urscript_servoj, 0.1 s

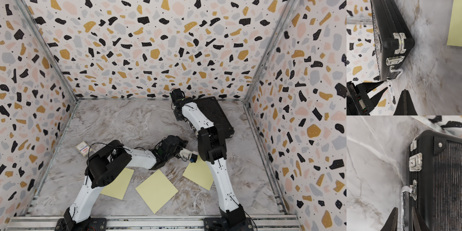R joints 22 144 130 -53 22 -2, 561 -151 70, 49 -21 -85, 22 -91 35, 18. L joints -53 129 73 31 -9 83, 385 -144 56, 67 -61 -42, -36 23 -90, 0. Camera -125 -54 887, 64 -2 -77, -1 -100 2
servoj([0.3776, 2.5149, 2.2743, -0.9219, 0.3862, -0.0316]) # right
rq_move(211) # right
servoj([-0.9178, 2.2528, 1.2755, 0.5324, -0.1508, 1.4514]) # left
rq_move(255) # left

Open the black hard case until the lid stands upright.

servoj([0.3697, 2.5275, 2.2851, -0.9528, 0.3788, -0.0372]) # right
rq_move(212) # right
servoj([-0.9278, 2.2896, 1.3399, 0.4821, -0.1234, 1.4887]) # left
